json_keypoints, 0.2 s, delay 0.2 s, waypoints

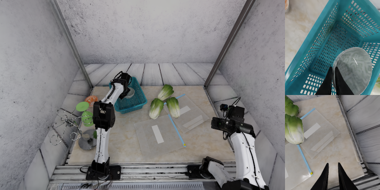R 231 -383 195, 55 -14 -82, -26 -97 0, 24. L 524 229 130, 40 16 -90, 74 -64 22, 6. Camera -134 73 878, 66 -1 -75, -1 -100 0
{"right": {"points": [164.9, -366.1, 293.7, 236.4, -362.3, 195.0, 225.2, -404.6, 194.9]}, "left": {"points": [475.4, 209.4, 237.8, 533.2, 220.4, 132.4, 514.2, 236.6, 126.9]}}

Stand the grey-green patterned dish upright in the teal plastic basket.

{"right": {"points": [164.8, -366.3, 294.0, 236.0, -362.2, 195.1, 224.9, -404.6, 195.0]}, "left": {"points": [481.4, 209.2, 235.1, 546.5, 227.4, 135.4, 531.3, 239.0, 129.6]}}
